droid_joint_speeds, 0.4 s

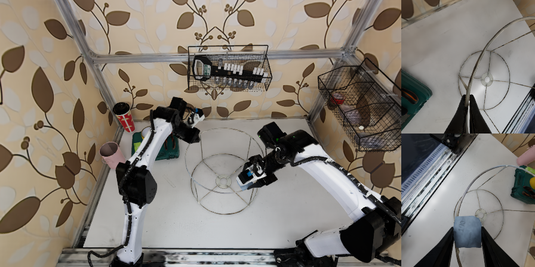R joints 20 81 78 -75 -34 -93, 220 -123 227, -4 58 -82, 89 39 24, 43. L joints -24 132 137 -72 23 14, 457 37 195, 17 -51 -85, -70 -66 25, 4. Camera -107 42 879, 66 -3 -75, -9 -100 -4

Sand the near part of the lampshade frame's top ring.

[-0.08, 0.03, -0.01, 0.05, 0.00, 0.03, 1.00, 0.00, 0.01, 0.00, 0.00, 0.00, 0.00, 1.00]
